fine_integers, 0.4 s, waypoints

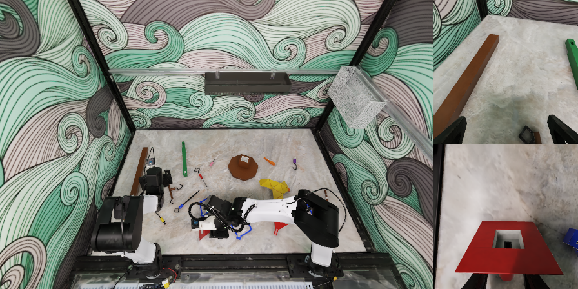R 128 92 19, -4 42 -91, 100 10 0, 39. L 374 359 67, 81 30 -51, 33 -94 -4, 93. Camera -135 75 876, 65 -1 -76, -1 -100 1
12849,9181,1860,-18726,-20676,-4142,3861,37409,35887,6744,-25348,-3991,-14373,9300

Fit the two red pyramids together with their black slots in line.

12862,8929,974,-18975,-20520,-4154,3738,37414,35888,6753,-25345,-3991,-14378,9300
